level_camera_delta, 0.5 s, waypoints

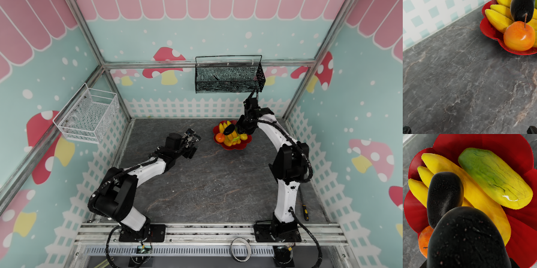R 230 723 637, -12 88 46, 82 35 -45, 51. L -66 735 540, 41 50 76, 80 19 -56, 84. Camera 890, 0 77 63, 100 0 0

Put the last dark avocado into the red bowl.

R487504519507495506460 L499500500500500500501
